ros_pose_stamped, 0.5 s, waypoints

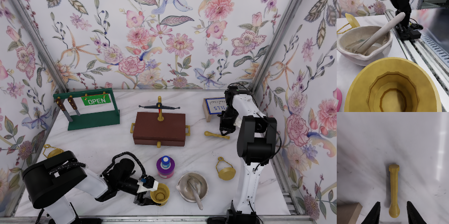R 410 -327 60, 1 4 -100, -98 21 -1, 37. L 108 -19 45, -21 -91 -35, -98 22 1, 58. Camera -144 -53 865, 64 0 -77, -1 -100 0
right_pose: {position: {x: 0.4098, y: -0.3274, z: 0.0599}, orientation: {x: -0.627, y: 0.779, z: 0.010, w: 0.017}}
right_gripper: {position: 0.0374}
left_pose: {position: {x: 0.1084, y: -0.0194, z: 0.0445}, orientation: {x: 0.516, y: -0.640, z: 0.351, w: 0.447}}
left_gripper: {position: 0.0579}

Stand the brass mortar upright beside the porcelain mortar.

right_pose: {position: {x: 0.4097, y: -0.3276, z: 0.0600}, orientation: {x: -0.627, y: 0.779, z: 0.010, w: 0.017}}
right_gripper: {position: 0.0363}
left_pose: {position: {x: 0.1057, y: -0.0301, z: 0.0407}, orientation: {x: 0.516, y: -0.641, z: 0.350, w: 0.448}}
left_gripper: {position: 0.0173}
